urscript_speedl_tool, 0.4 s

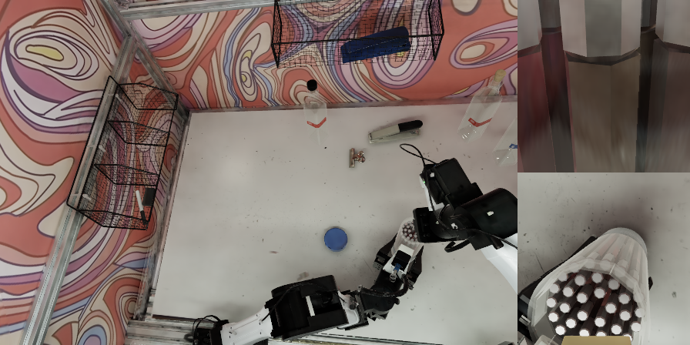R 186 811 252, -15 96 25, 99 14 6, 22. L 173 982 264, 54 1 84, 84 2 -54, 60. Camera 1064, -19 88 45, 98 21 0

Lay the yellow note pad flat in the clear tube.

speedl(in_tool([0.013, 0.009, 0.027, 0.15, -0.02, -0.02]), a=5) # right
rq_move(224) # right
speedl(in_tool([0.000, -0.001, 0.001, 0.00, 0.00, 0.00]), a=5) # left
rq_move(133) # left
